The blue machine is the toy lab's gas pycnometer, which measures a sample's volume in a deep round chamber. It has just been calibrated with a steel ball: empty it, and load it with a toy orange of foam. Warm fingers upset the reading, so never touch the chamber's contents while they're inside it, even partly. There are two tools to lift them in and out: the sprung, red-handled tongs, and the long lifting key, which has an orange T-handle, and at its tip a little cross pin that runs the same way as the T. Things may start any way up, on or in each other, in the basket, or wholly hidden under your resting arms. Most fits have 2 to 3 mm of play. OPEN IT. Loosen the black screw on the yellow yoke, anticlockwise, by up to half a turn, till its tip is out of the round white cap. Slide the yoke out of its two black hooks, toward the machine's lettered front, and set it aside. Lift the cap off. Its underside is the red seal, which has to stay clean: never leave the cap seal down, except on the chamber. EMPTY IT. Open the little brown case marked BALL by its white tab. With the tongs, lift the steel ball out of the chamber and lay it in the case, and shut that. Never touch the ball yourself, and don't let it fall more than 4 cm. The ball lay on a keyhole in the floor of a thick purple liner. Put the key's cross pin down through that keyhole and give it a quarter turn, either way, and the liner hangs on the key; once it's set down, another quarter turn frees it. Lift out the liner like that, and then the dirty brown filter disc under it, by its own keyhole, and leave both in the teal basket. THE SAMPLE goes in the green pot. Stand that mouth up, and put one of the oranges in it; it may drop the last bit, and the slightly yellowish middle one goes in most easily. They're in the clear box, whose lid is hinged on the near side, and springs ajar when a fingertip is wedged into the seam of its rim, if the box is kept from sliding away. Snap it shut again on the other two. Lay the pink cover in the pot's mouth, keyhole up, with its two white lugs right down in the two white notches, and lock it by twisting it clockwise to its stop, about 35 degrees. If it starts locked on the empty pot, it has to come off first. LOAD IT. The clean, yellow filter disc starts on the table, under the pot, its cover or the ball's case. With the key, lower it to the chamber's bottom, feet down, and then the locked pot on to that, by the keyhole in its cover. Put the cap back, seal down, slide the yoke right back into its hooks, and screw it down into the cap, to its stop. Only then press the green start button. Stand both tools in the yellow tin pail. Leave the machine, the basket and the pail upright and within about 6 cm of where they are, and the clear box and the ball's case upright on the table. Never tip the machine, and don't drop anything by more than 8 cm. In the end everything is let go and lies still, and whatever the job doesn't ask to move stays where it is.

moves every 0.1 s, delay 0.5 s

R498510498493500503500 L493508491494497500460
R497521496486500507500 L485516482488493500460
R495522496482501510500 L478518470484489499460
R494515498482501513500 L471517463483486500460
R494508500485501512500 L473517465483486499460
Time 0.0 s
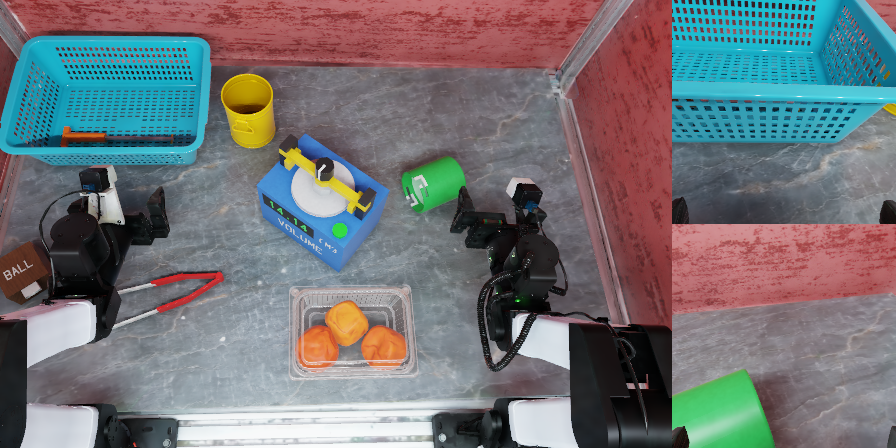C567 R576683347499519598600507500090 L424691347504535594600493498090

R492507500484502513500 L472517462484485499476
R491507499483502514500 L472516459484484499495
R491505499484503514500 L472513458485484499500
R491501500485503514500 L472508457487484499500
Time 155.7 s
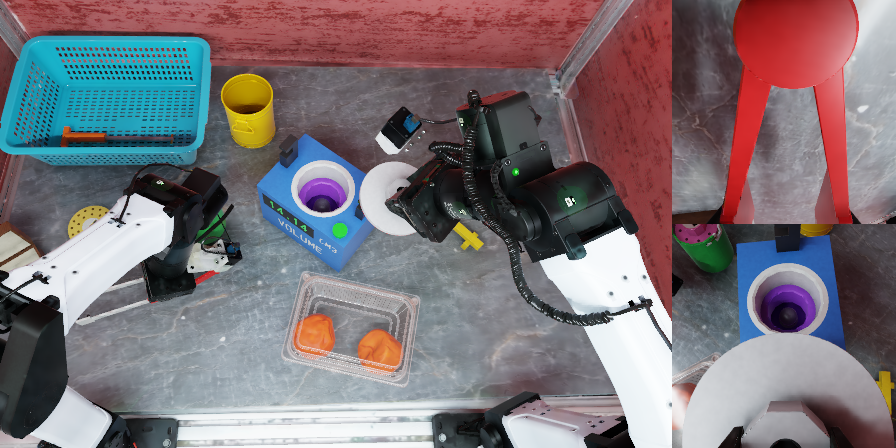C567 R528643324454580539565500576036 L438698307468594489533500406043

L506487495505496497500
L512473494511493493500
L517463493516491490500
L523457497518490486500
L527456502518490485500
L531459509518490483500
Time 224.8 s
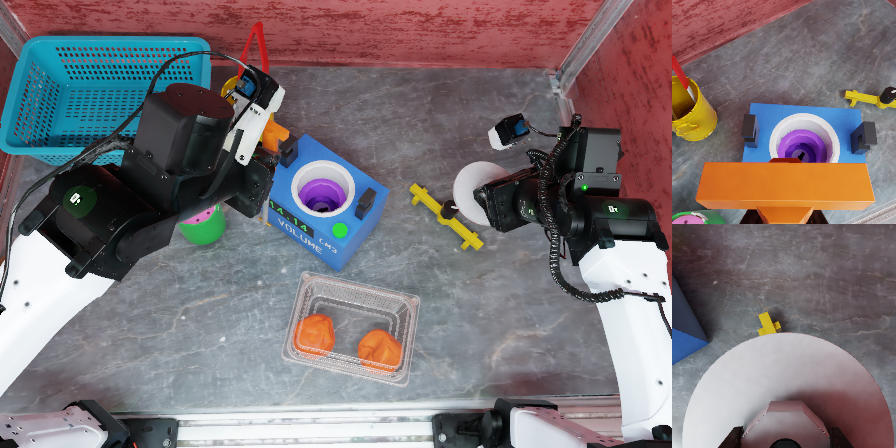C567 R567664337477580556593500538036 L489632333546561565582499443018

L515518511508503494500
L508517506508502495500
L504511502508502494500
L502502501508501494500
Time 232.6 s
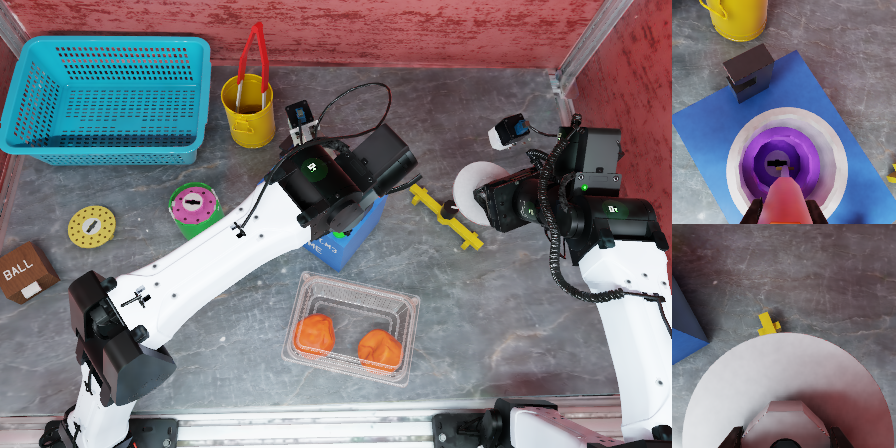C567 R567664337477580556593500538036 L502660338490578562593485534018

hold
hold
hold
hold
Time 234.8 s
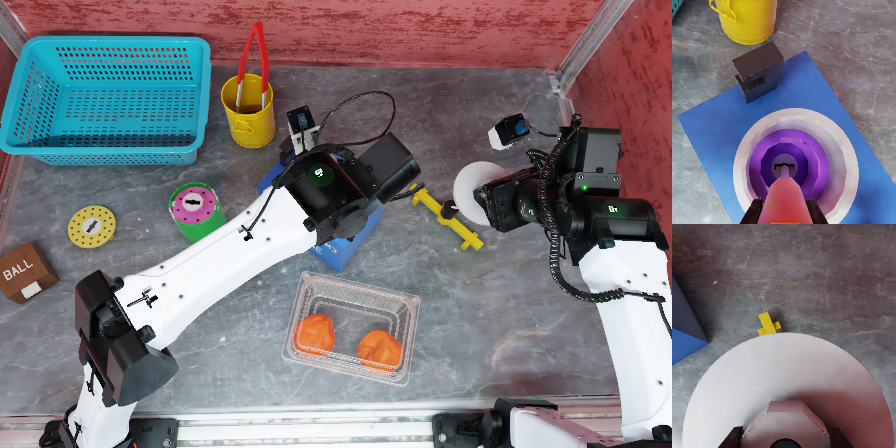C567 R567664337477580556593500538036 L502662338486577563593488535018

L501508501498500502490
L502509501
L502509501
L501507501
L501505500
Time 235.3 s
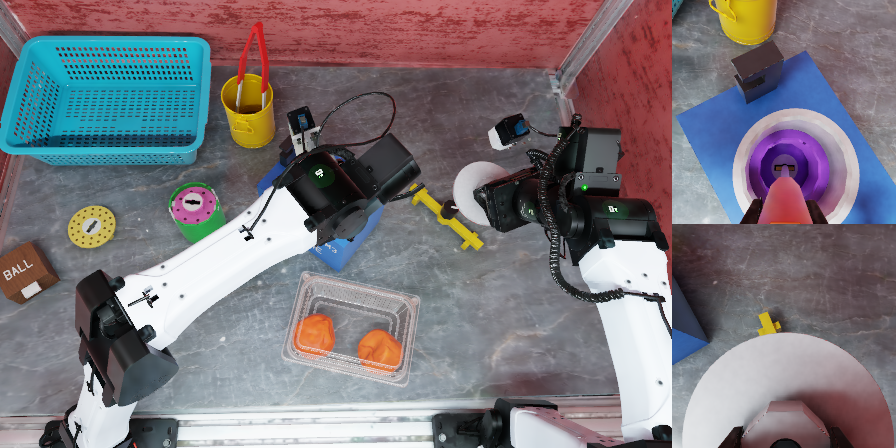C567 R567664337477580556593500538036 L502663338486576563593488535018

L501505500
L501504501
L501503501
hold
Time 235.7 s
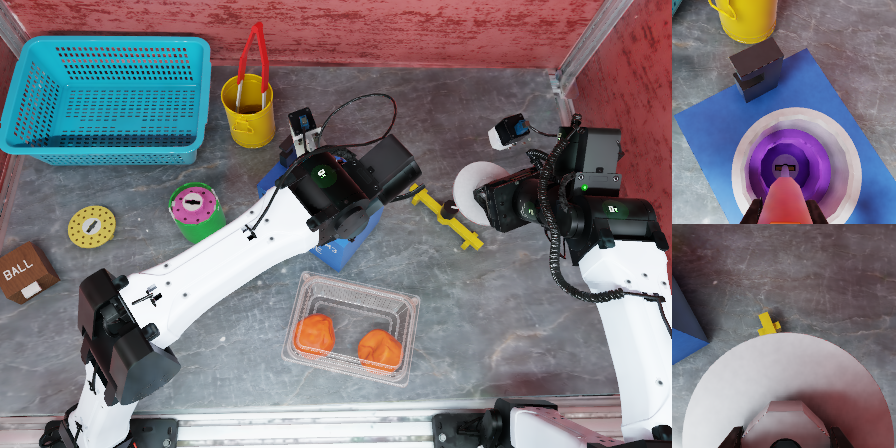C567 R567664337477580556593500538036 L502664338485577563593489536018

hold
hold
L500500501499502501490
L499501502499503501490
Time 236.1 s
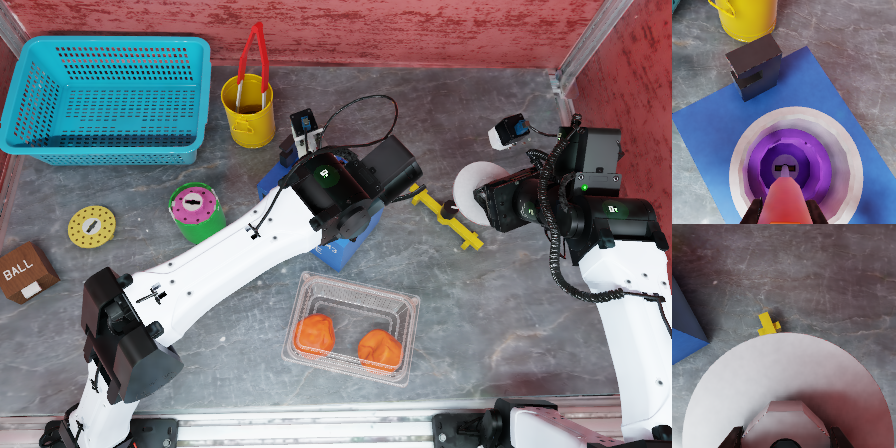C567 R567664337477580556593500538036 L502665339485577562593489536018

L501502504498506502490
L502502505497510503490
L505502506497515504490
L508502507497518504490
L507502507497522503490
L506502506498524502490
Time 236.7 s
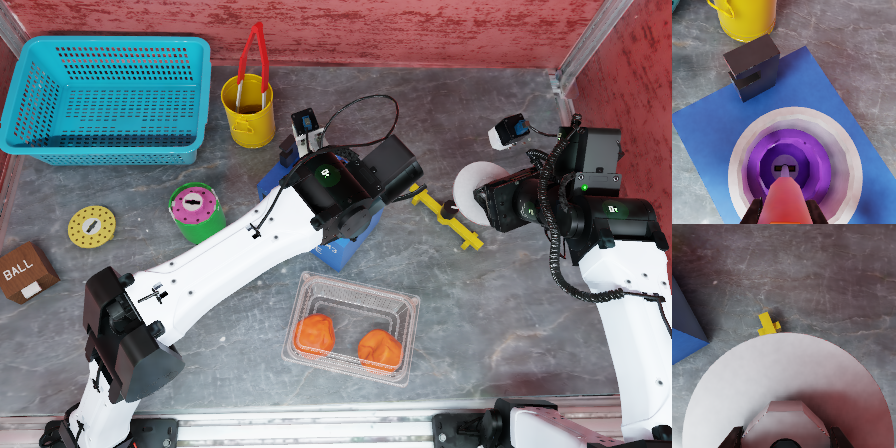C567 R567664337477580556593500538036 L503665339485577562593490534018

L505503503498526502490
L505503502498527502490
L505504501497527502490
L505504500497527502490
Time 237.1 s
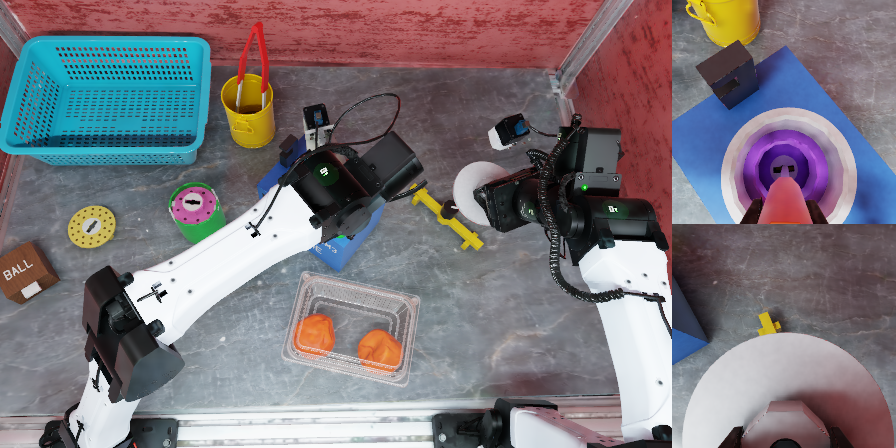C567 R567664337477580556593500538036 L504665340490577563598496521018

L504505499497528502490
L504505498497528503490
L504505497497528502490
L504505497497529502490
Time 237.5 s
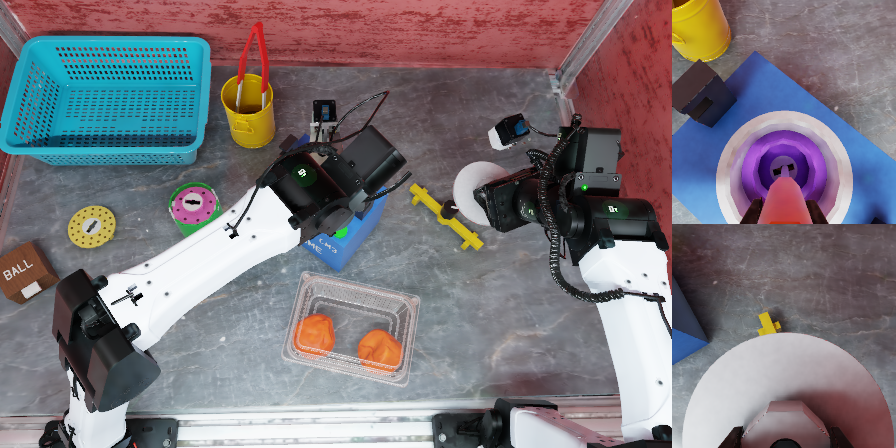C567 R567664337477580556593500538036 L505665341504578562600499495018

L503505496497529502490
L504505495497529501490
L503505494498528501490
L502505493499528500490
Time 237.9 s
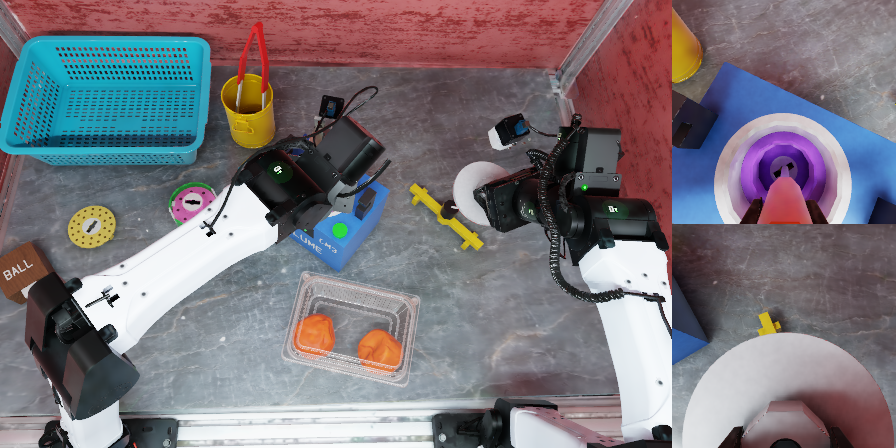C567 R567664337477580556593500538036 L505665342516580558596501472018

L502505492499529500490
L502505492499529500490
L502506491499529500490
L501506491499529500490
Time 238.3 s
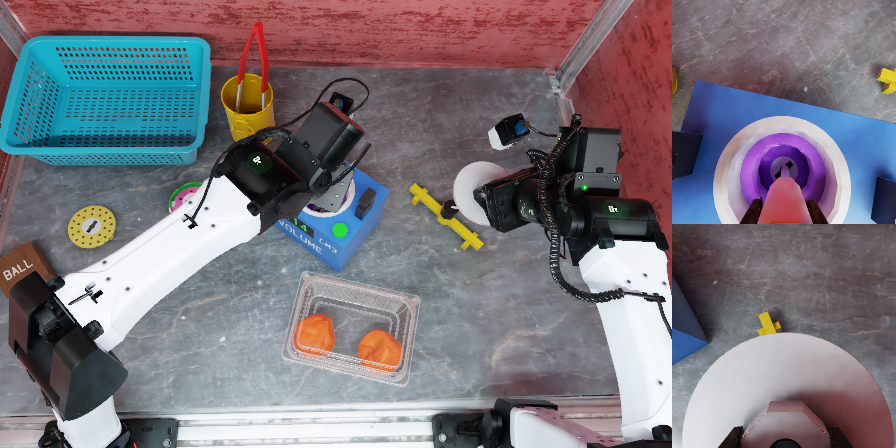C567 R567664337477580556593500538036 L505664343528581552587502451018

L501506490499529500490
L500506491499528500490
L499506491499528500490
L499506492498527500490
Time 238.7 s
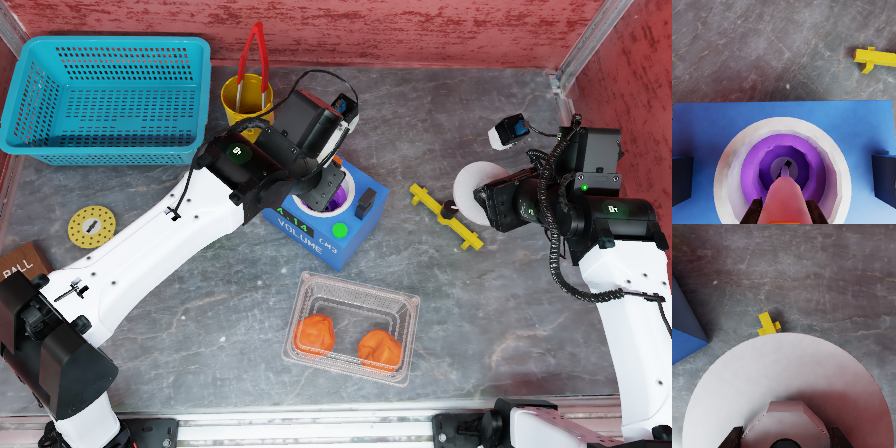C567 R567664337477580556593500538036 L505664343538581545575502434018

L499506494498524501490
L499505495498520501490
L498506495498515501490
L498506496497511500490
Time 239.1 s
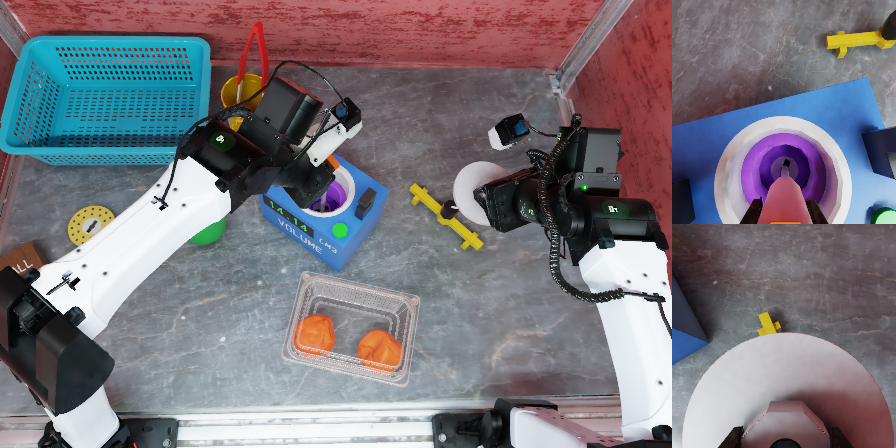C567 R567664337477580556593500538036 L504664343547581536557503418018

L497504496497507500490
L497501496496504500490
L497495495497503500490
L498490496497502500490
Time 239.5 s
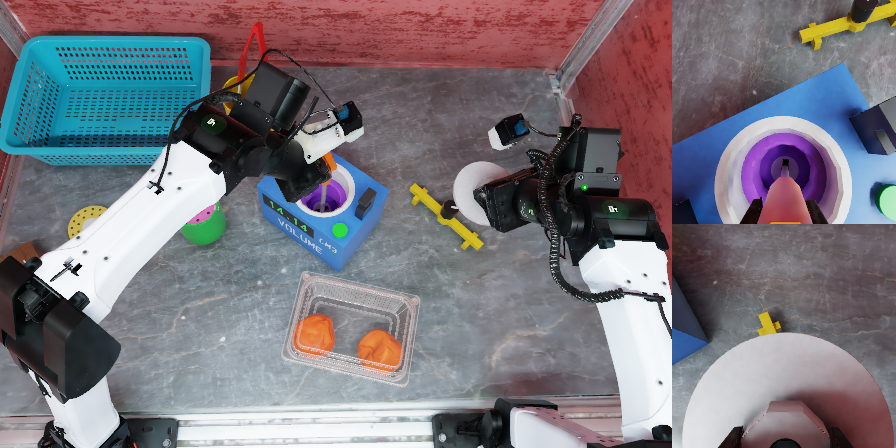C567 R567664337477580556593500538036 L504664343553581526540503409018

L499487497
L499485497499502498490
L499489497500502498490
L499493497500502498490
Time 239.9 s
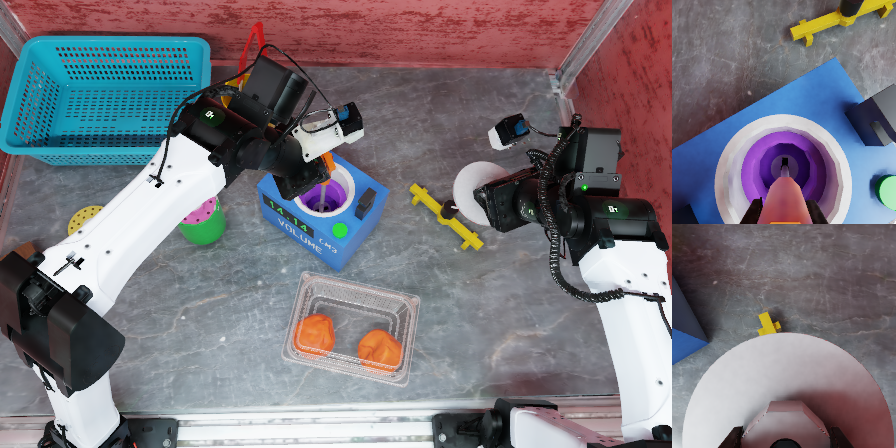C567 R567664337477580556593500538036 L504664343553582523538502407018

L499494497500502498490
L499494497
L499494497500502498490
L499494497
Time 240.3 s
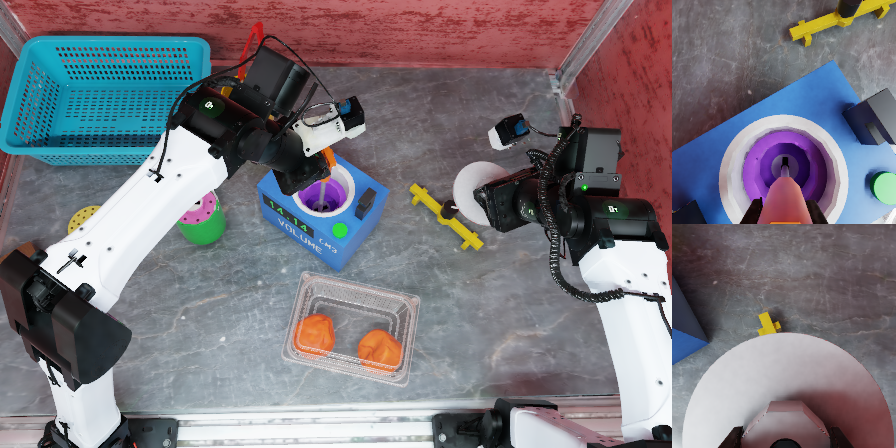C567 R567664337477580556593500538036 L504662343552582523538502407018

L499495497
L499495497
L499495497
L500495497
L500496497
L500496497
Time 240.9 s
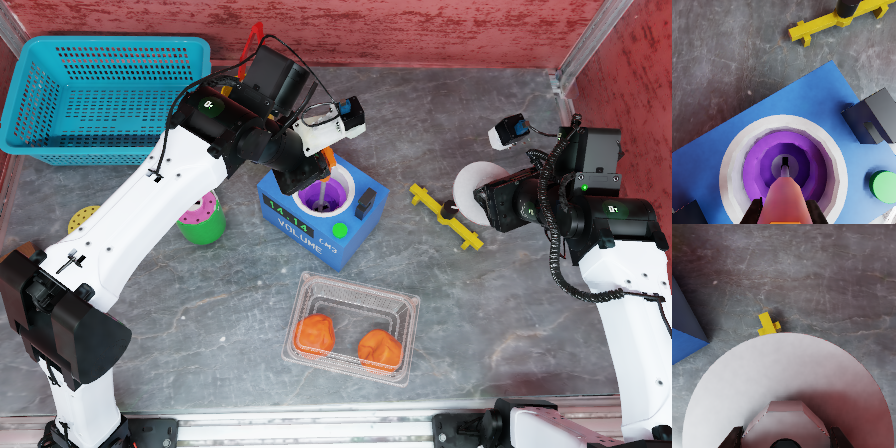C567 R567664337477580556593500538036 L504662343553582522537502407018

L500496497
L500496497
L500497498
L500498498
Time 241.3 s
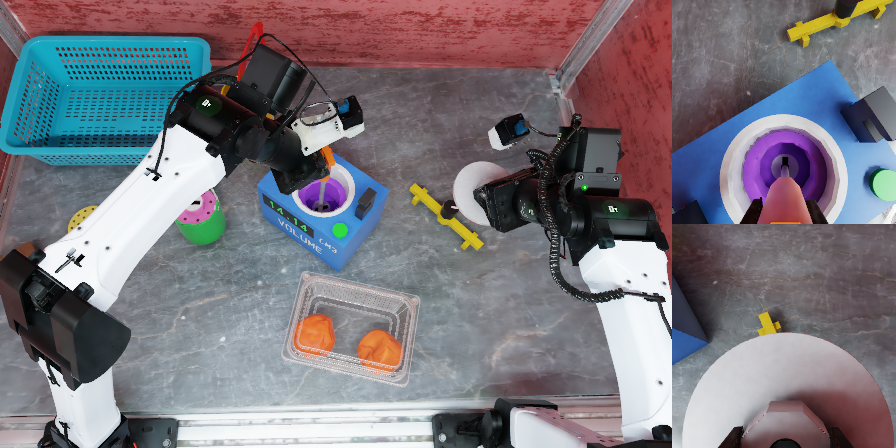C567 R567664337477580556593500538036 L504662343553582522536501407018

hold
L501502499
L501502499
L501502499
L501502499
L501502499
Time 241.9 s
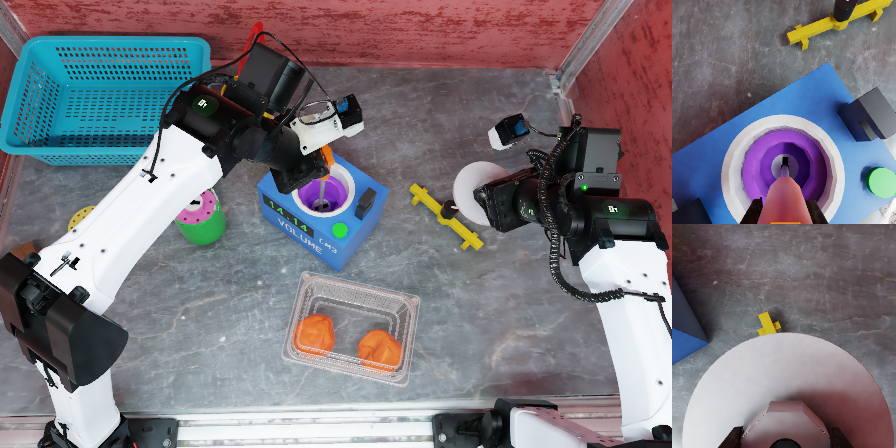C567 R567664337477580556593500538036 L503660343554581522536502407018

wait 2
L499500500
L499498500498500500490
L498491500
L498484500499500499490
L498476499501500498490
L497475497502500498490
L496472496503500498490
L495466495504500497490
L494460493505500496490
L493457492505500495490
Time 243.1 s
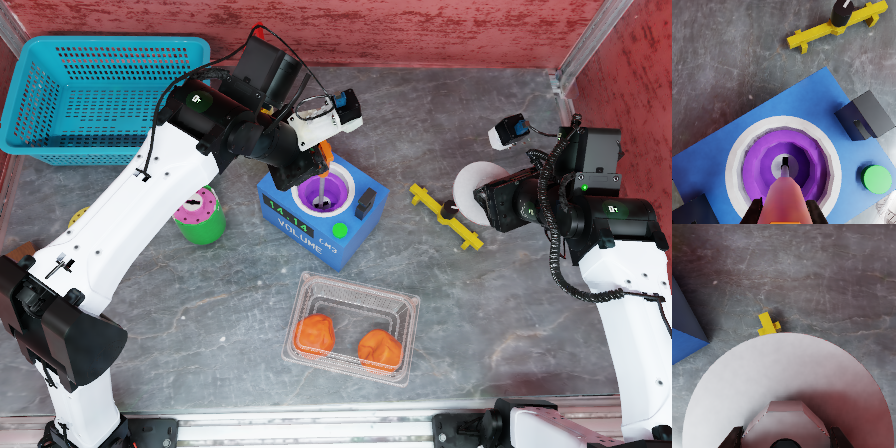C567 R567664337477580556593500538036 L503656342555580523536502407018

L493457491505500495490
L493458492505499495490
L489463490504496496490
L486467490502493497490
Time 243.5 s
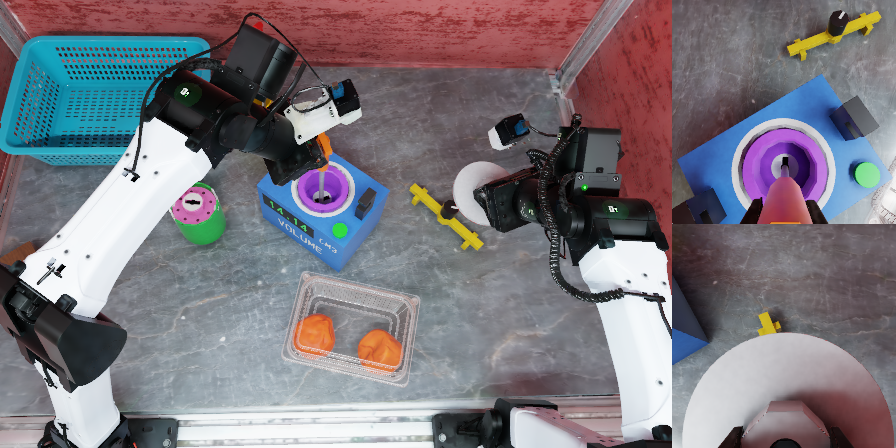C567 R567664337477580556593500538036 L502648341557578525536503407017

L478473484500487498490
L472480479497483500490
L464487478496482502490
L458492482496483505490
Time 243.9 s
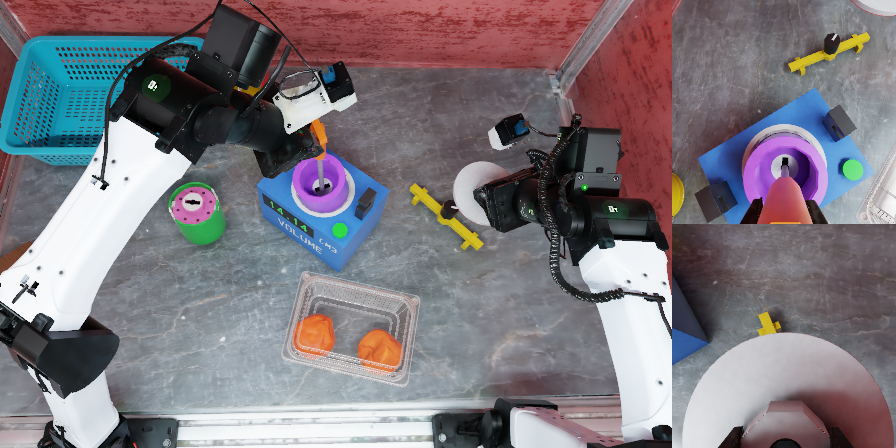C567 R567664337477580556593500538036 L500639339560575528536505407017

L469495495499487504490
L467492505501489503490
L464488510503491503490
L470488512504493502490
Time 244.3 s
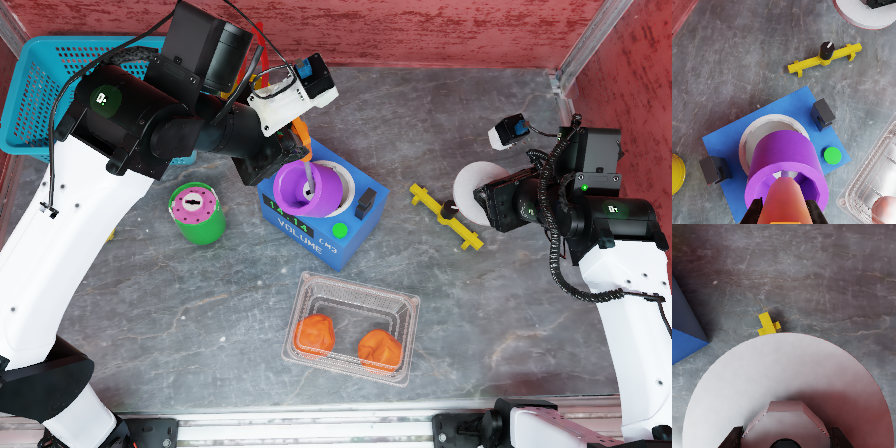C567 R567664337477580556593500538036 L491630328557576531547500412017

L469481514507494501490
L469475516509495500490
L473475516510497499490
L470478522510496499490
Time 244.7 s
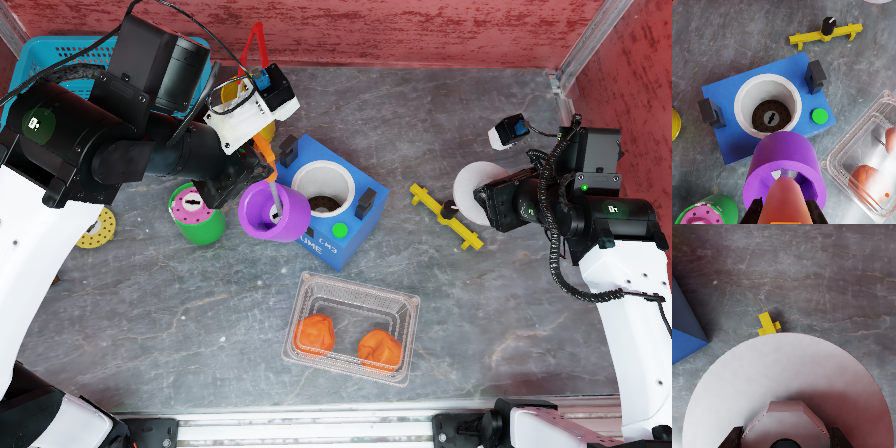C567 R567664337477580556593500538036 L482629325553579532555498417018

L470483526510496500490
L475485526509496500490
L474488532510495500490
L475493537509495501490
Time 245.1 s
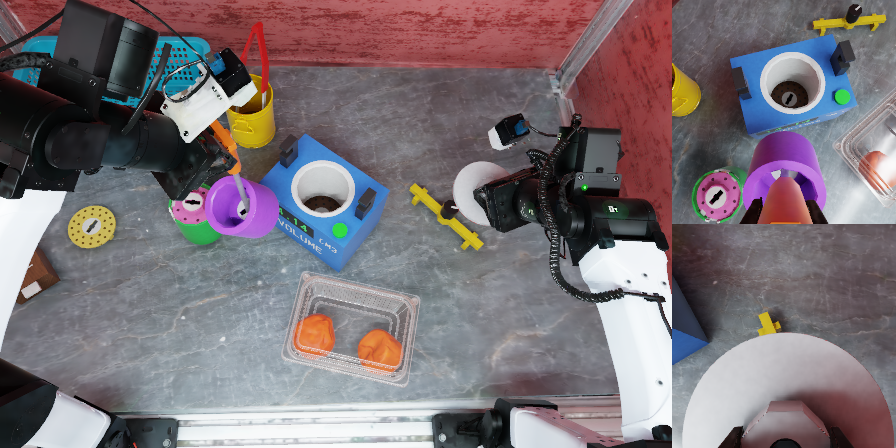C567 R567664337477580556593500538036 L470625328549578538563498422018

L478497537508496501490
L476498544508495502490
L475498546509495502490
L478497544509495501490
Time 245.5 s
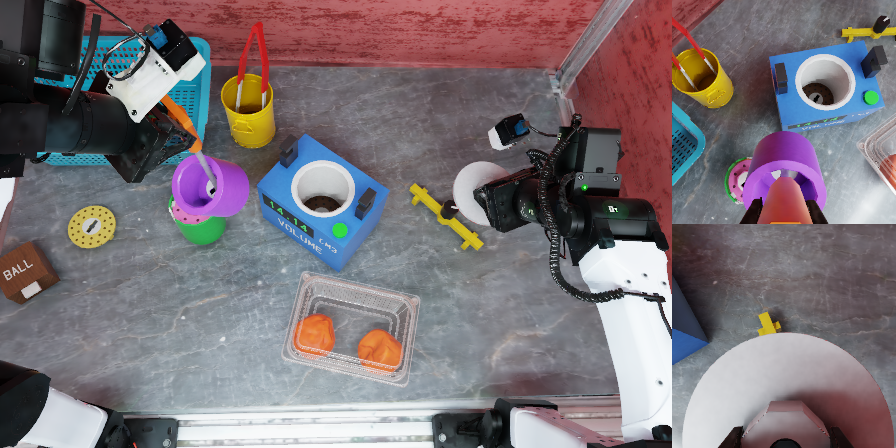C567 R567664337477580556593500538036 L460621331547576545568501427018

L475498545509495502490
L474498548510495502490
L478497546511496502490
L476500548511495502490
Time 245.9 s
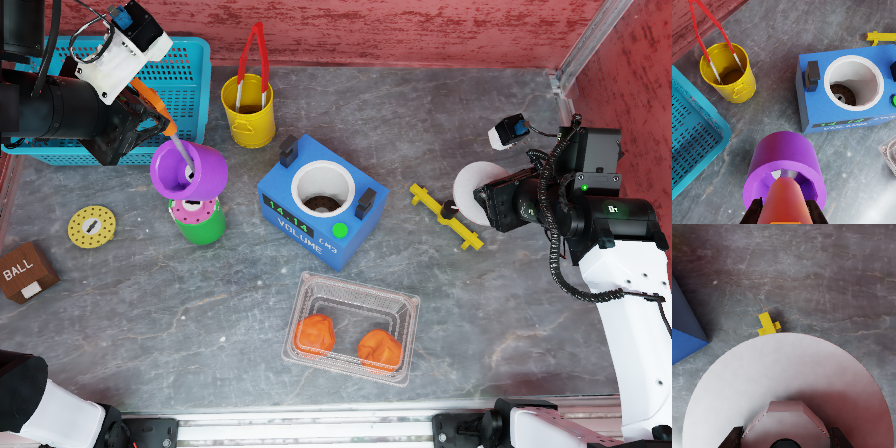C567 R567664337477580556593500538036 L452622338545576548572501431018

L475501550511495502490
L477500549511495503490
L475503552511495503490
L475503553512495504490
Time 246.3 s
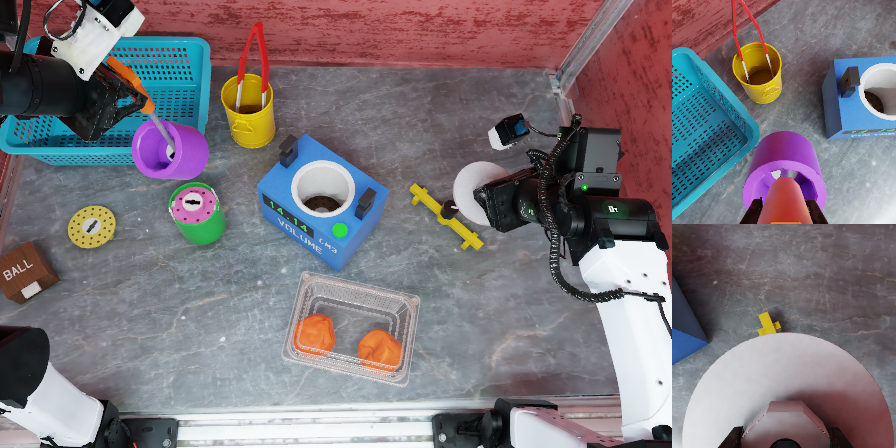C567 R567664337477580556593500538036 L443624347541575553578502437018

L477501549512495504490
L475504551512495504490
L474507553512495504490
L476506549512495504490
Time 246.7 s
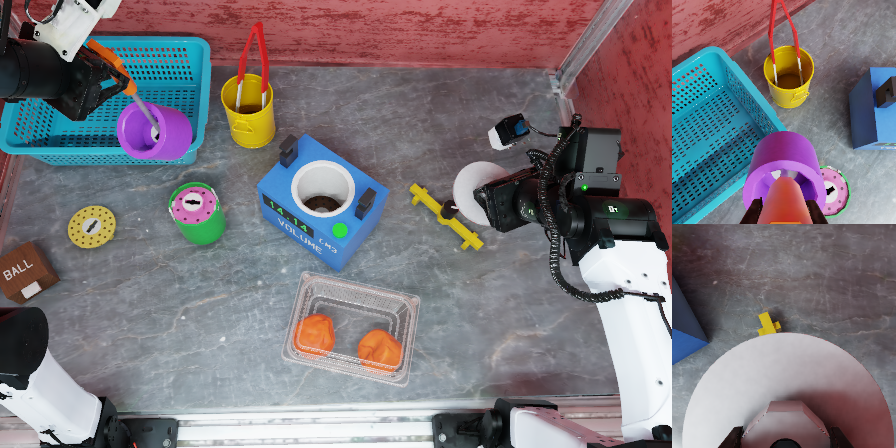C567 R567664337477580556593500538036 L438626355538574556581502441018

L475512550511496504490
L475517549510496505490
L479517544508497505490
L483527538506500505490
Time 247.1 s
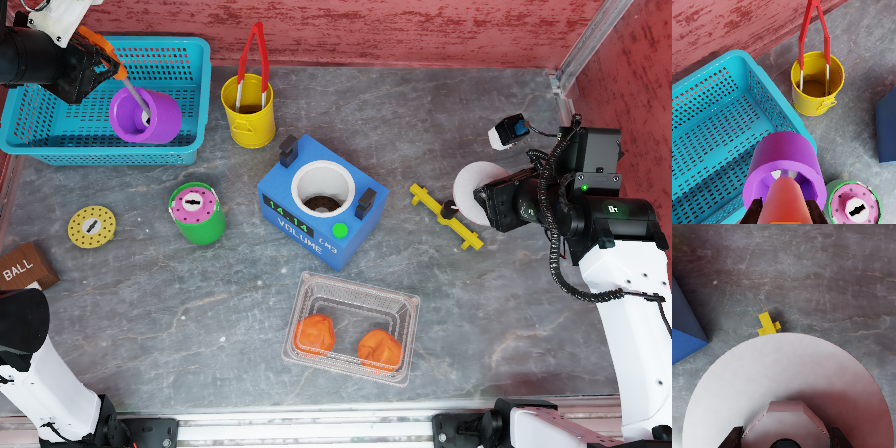C567 R567664337477580556593500538036 L432630364535572560584504445018

L486534533504504506490
L489540528503506506490
L491541526503508506490
L493542525503509505490
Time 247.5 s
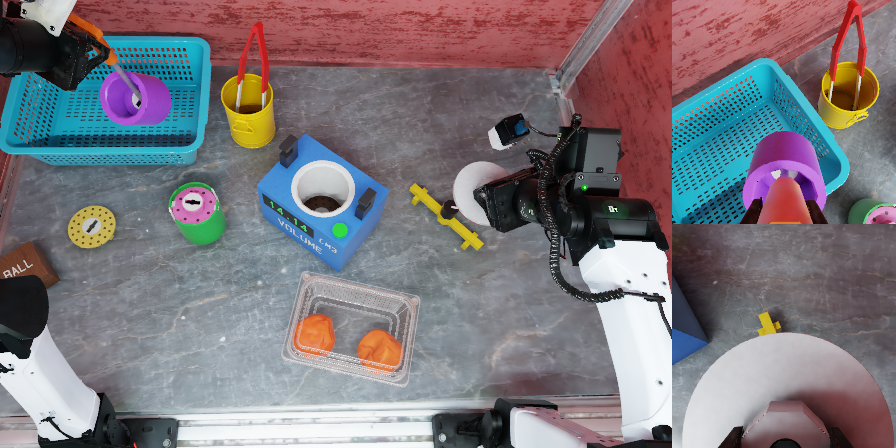C567 R567664337477580556593500538036 L426634372532570564586507449018

L494542525503510505490
L494541526503509505490
L494537525504509505490
L494532523504507504490
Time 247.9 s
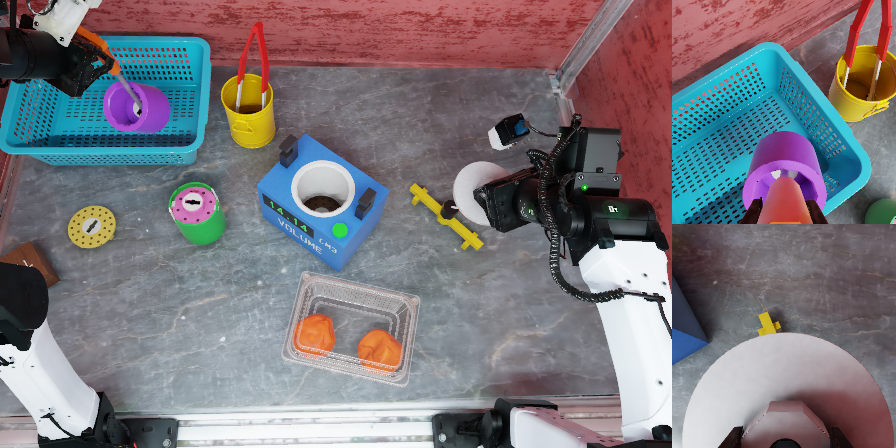C567 R567664337477580556593500538036 L424646375534573559584506445018

L494527521504506504490
L493523520504505503490
L494521519503504503490
L494519518503503503490
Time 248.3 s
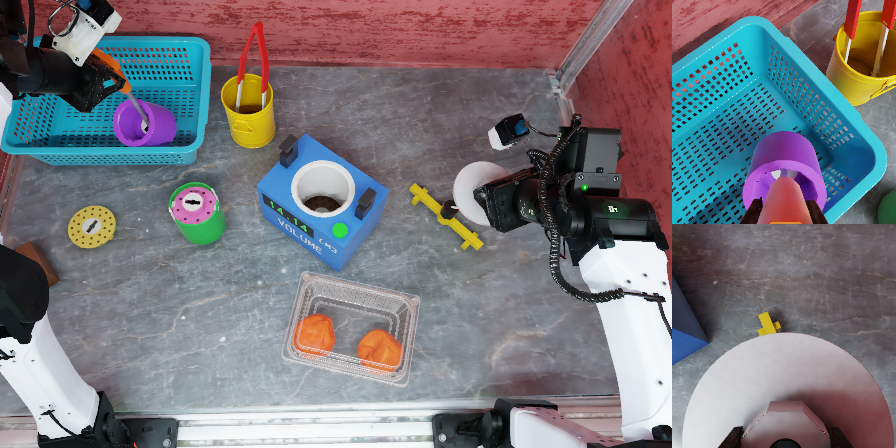C567 R567664337477580556593500538036 L424659377538576553578504438018

L495519518503502503490
L496517518503502503490
L497517518502502503490
L497516517502502502490
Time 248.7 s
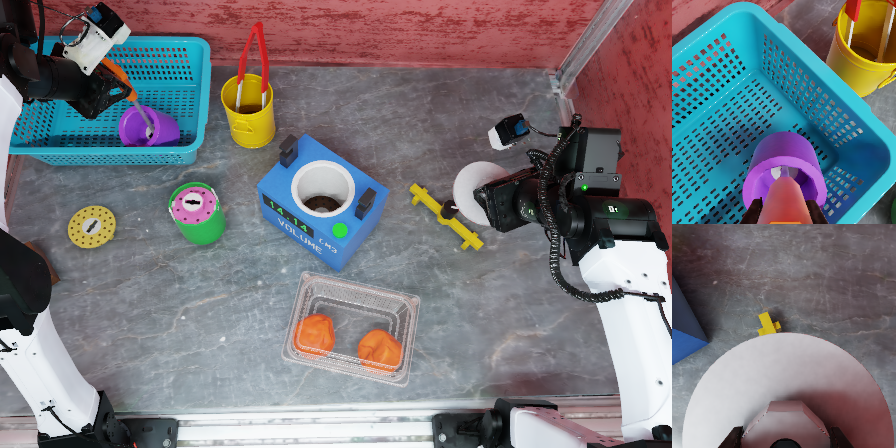C567 R567664337477580556593500538036 L424663378539577551576504435018

L497515517502502502490
L497510517503501503490
L497507516504501503490
L497507515504501503490
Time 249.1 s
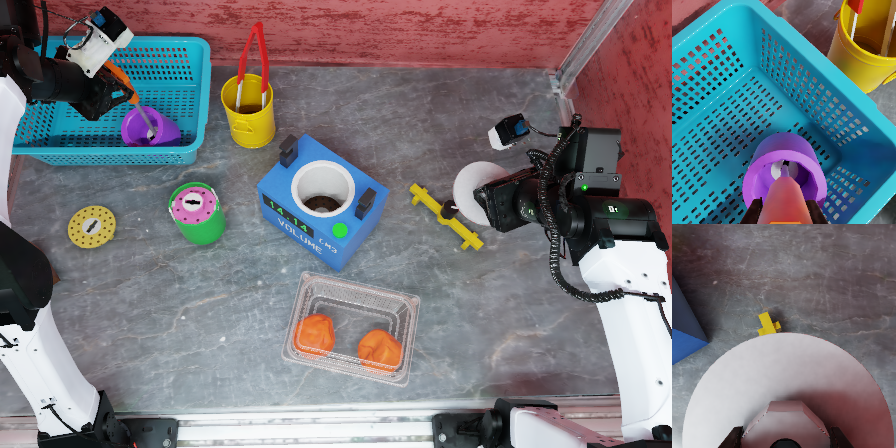C567 R567664337477580556593500538036 L424666379540577549575504434018

L495507515504501503490
L496507515504501503490
L496507515504501503490
L496506514503501502490
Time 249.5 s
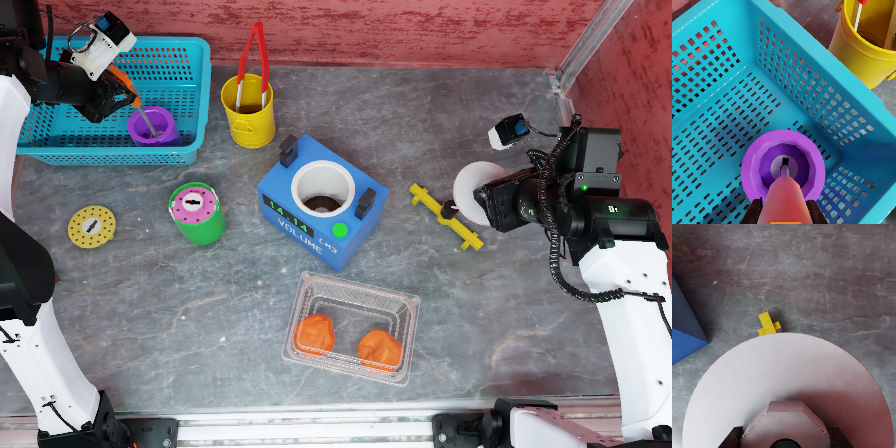C567 R567664337477580556593500538036 L424668380540578548575502434018

L496505511503500502490
L497505506
L498505502
L498505499
L498505498
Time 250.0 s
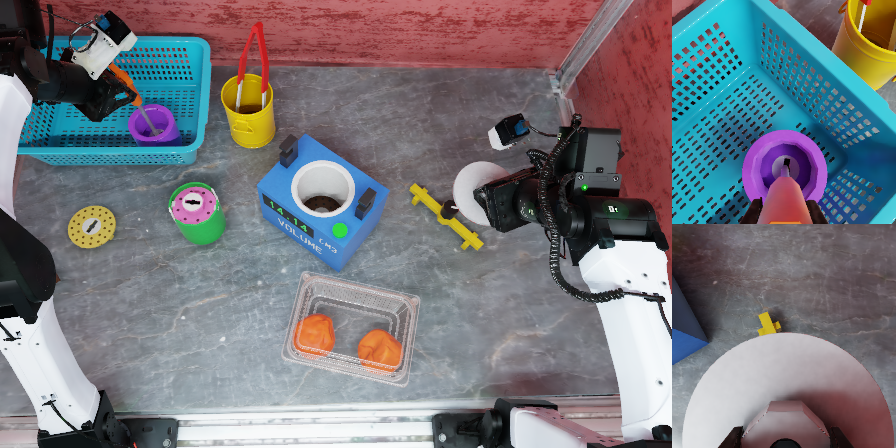C567 R567664337477580556593500538036 L423669382540577549574504433018

L499505497
L499505497
L499504497
L499504496
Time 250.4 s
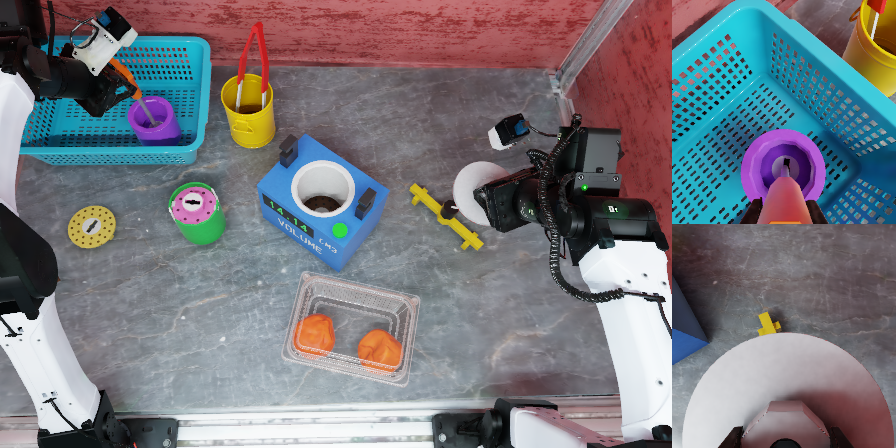C567 R567664337477580556593500538036 L423669384539576552574507433018

L499504496
L499504496
L500504496
L500504497
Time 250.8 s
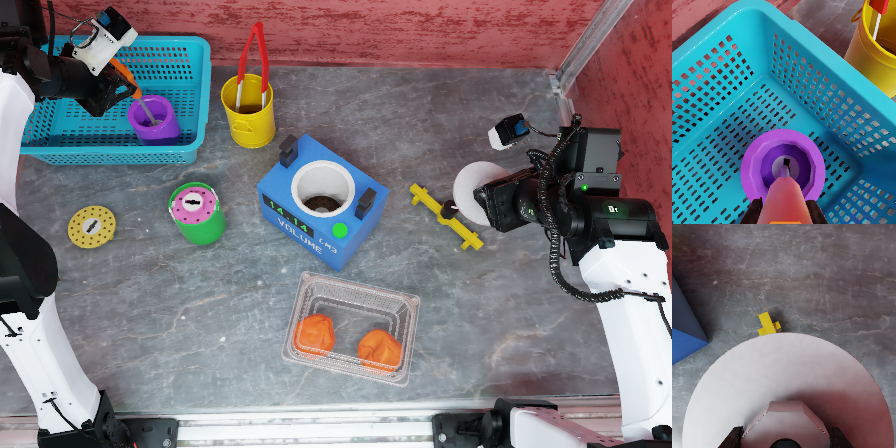C567 R567664337477580556593500538036 L423669384539576552574507433018

L499503498497496500490
L498503500496493499490
L496502502496487498490
L494502504495481498490
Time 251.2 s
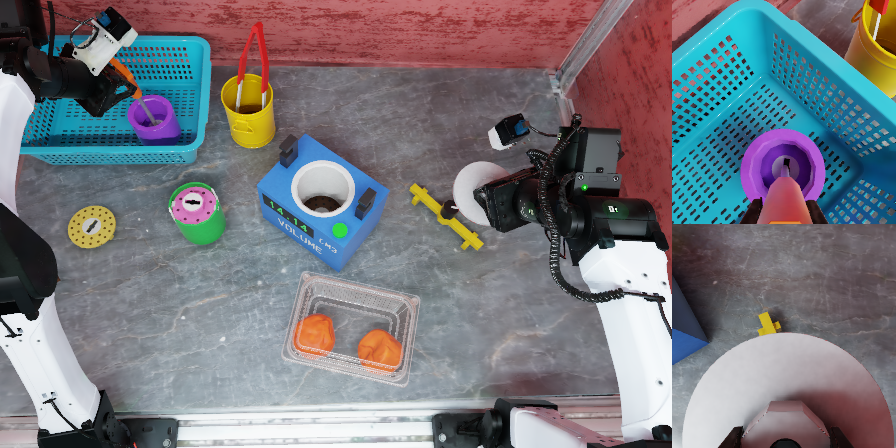C567 R567664337477580556593500538036 L423669384539576552574508433018

L494503504495476499490
L494503505494473499490
L494503504495472499490
L493503504495471499490
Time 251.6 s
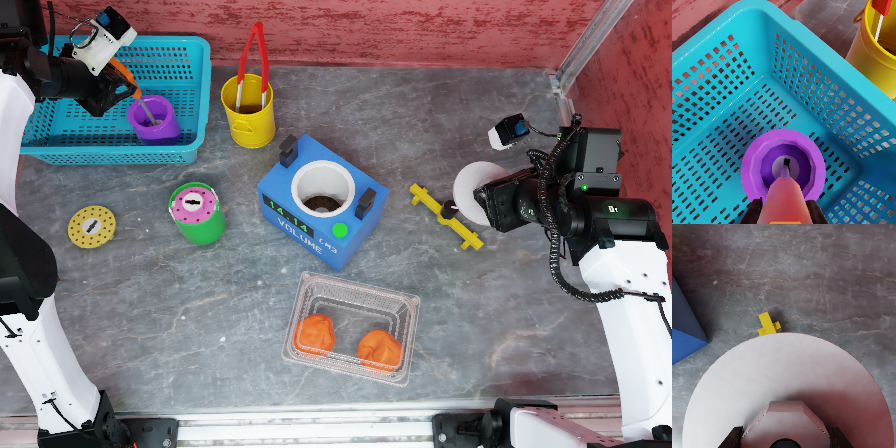C567 R567664337477580556593500538036 L423669385539576553576506436018

L493503504495471499490
L492504504495471499490
L492503504495471500490
L492503505495471500490
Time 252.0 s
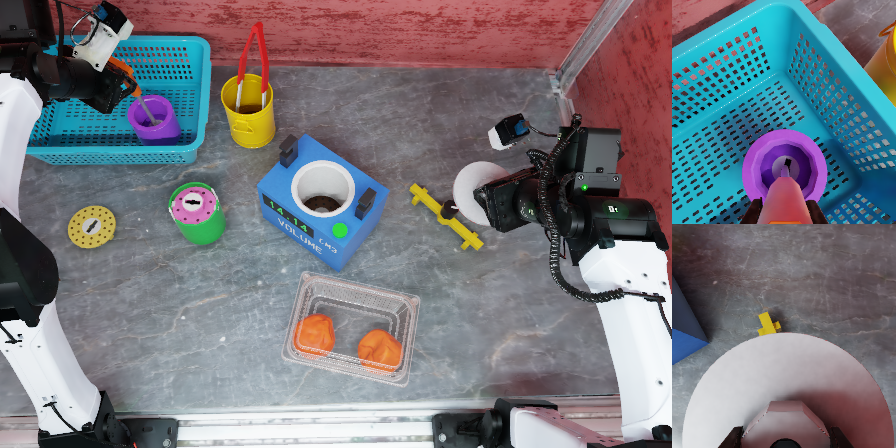C567 R567664337477580556593500538036 L423669386529577557588502452018

L492503505496471500490
L491502505497471500490
L490502503499471500490
L490501502501471500490
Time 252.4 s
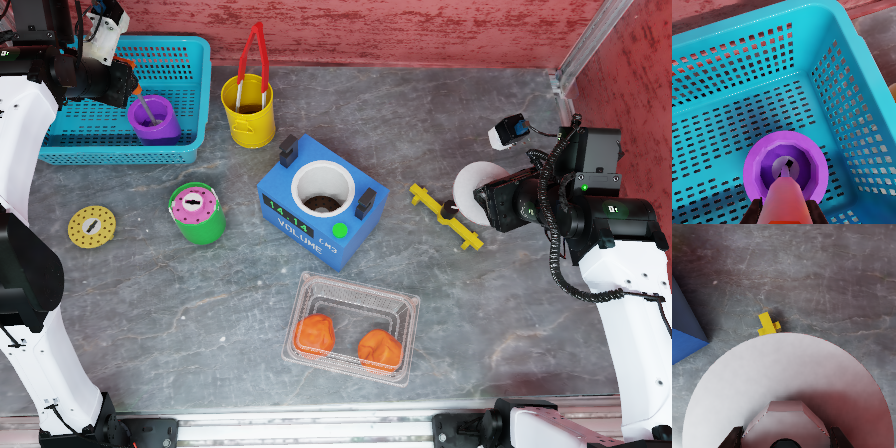C567 R567664337477580556593500538036 L423669387516578560597500475018

L490501500503471499490
L490502499504471499490
L490502497504471499490
L491502496504471499490
